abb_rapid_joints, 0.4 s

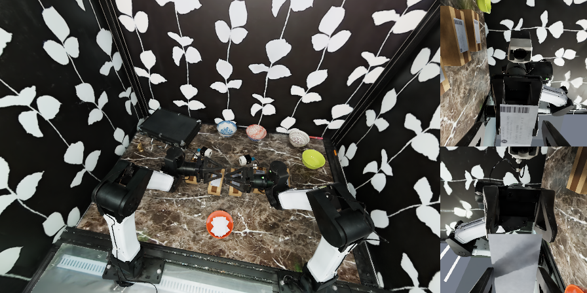R joints 24 106 42 62 -68 85, 300 -6 172, -1 100 -1, 4 -1 -100, 40. L joints -17 111 47 61 74 -88, 333 34 167, -1 -100 0, 1 0 100, 60. Camera -61 19 797, 64 2 -77, 7 -100 3
T_ROB_R: MoveAbsJ [24.2,106.2,42.1,61.7,-67.9,85.4], vmax, fine, tool0;
T_ROB_R: g_MoveTo 40.2;
T_ROB_L: MoveAbsJ [-17.1,110.8,47.3,61.0,73.6,-87.8], vmax, fine, tool0;
T_ROB_L: g_MoveTo 59.8;

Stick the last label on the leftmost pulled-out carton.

T_ROB_R: MoveAbsJ [24.2,106.7,42.2,62.8,-68.0,89.6], vmax, fine, tool0;
T_ROB_R: g_MoveTo 27.5;
T_ROB_L: MoveAbsJ [-19.3,111.6,49.5,59.8,70.5,-88.2], vmax, fine, tool0;
T_ROB_L: g_MoveTo 59.4;
